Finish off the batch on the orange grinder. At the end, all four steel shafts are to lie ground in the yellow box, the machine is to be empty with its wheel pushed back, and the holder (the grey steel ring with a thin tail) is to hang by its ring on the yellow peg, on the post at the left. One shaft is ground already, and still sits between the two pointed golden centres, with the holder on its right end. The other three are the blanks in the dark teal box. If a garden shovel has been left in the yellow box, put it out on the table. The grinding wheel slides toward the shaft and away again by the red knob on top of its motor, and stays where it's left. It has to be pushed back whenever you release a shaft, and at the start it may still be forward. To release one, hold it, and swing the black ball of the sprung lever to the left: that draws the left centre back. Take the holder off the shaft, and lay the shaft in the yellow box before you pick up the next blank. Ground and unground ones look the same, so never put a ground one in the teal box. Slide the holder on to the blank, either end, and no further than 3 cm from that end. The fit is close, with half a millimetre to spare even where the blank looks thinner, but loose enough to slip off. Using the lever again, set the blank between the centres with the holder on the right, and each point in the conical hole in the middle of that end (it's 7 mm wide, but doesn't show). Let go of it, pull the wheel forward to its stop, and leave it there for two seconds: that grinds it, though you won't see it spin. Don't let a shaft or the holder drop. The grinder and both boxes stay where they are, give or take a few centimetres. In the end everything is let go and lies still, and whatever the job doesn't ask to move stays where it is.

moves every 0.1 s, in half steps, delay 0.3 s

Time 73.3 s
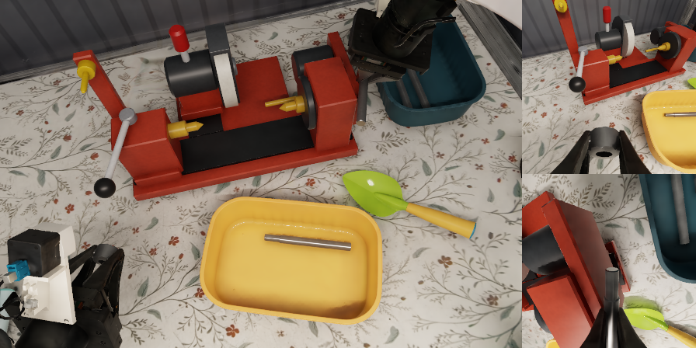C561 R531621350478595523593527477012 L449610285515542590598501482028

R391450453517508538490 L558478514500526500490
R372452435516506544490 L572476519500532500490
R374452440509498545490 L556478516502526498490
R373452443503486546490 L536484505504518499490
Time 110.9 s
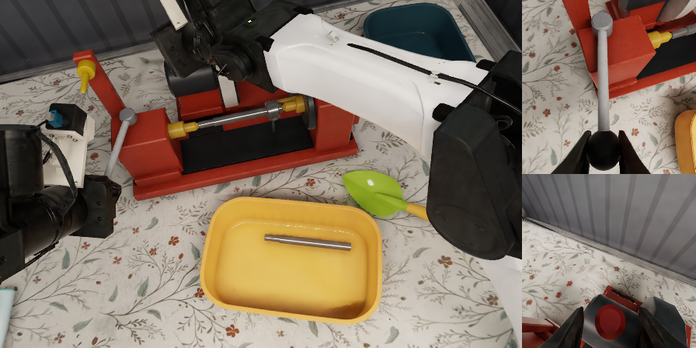C561 R461608372446551567579502562054 L438619311506578563599500490028

R506510491493498493500
R506510491493498493500
R506512489493498493500
R506512489493498493500
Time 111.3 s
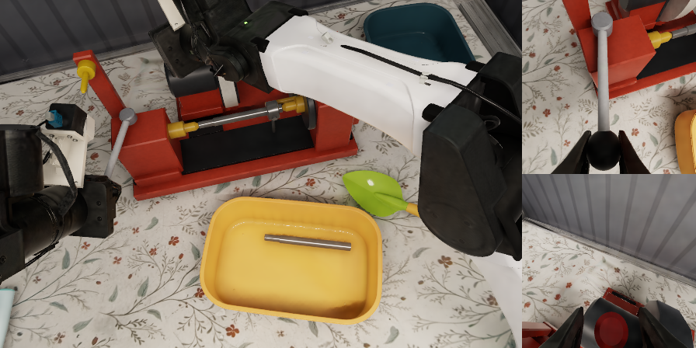C561 R460609373446551567579502562054 L438619311506578563599500490028

R506512491493498493500
R506510491493498493500
R503508495495498495500
R503508496
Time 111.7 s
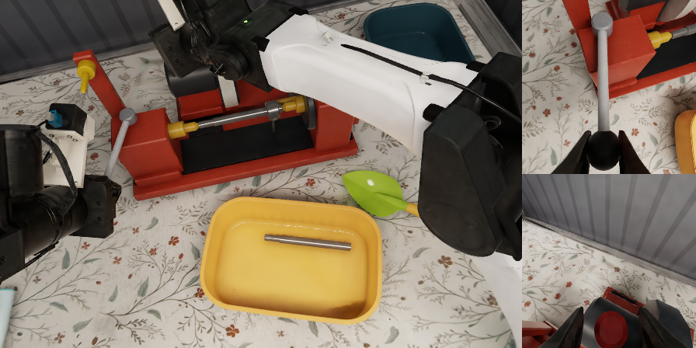C561 R460609372447553566579501562054 L438619311506578563599500490028

R502510498
R500506500
R498504500
hold
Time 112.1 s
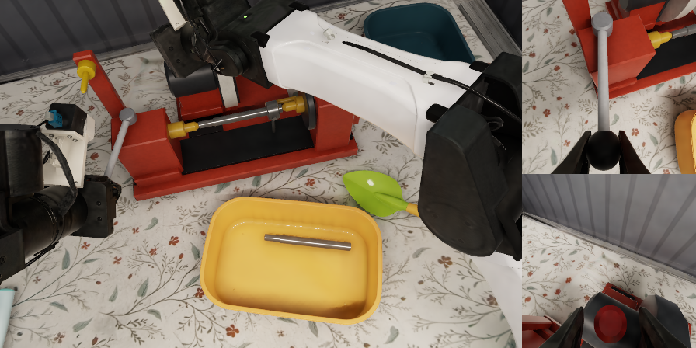C561 R461610372448555565579501562054 L438619311506578563599500490028

hold
hold
hold
R500498502502500500488
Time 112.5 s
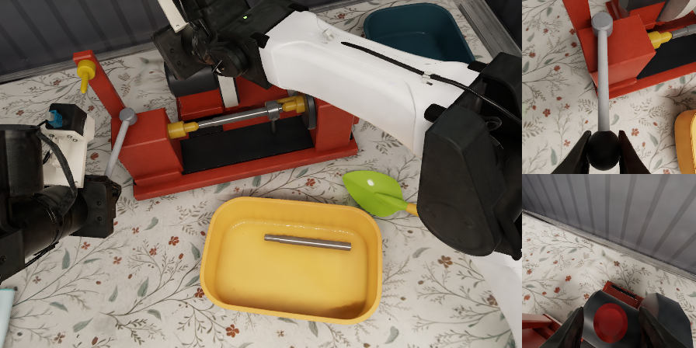C561 R461611371448556565579501562054 L438619311506578563599500490028

R500498502502500500488
R500498502502500500494
hold
hold
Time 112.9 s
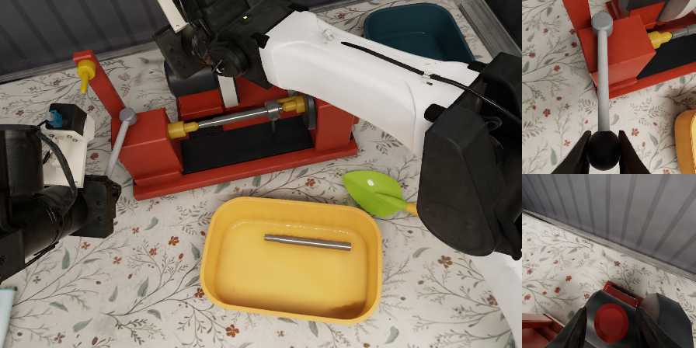C561 R461611371448556565578501562043 L438619311506578563599500490028

hold
R500500500502500500480
R500500500500500500480
R502502500500502500489
R502504498
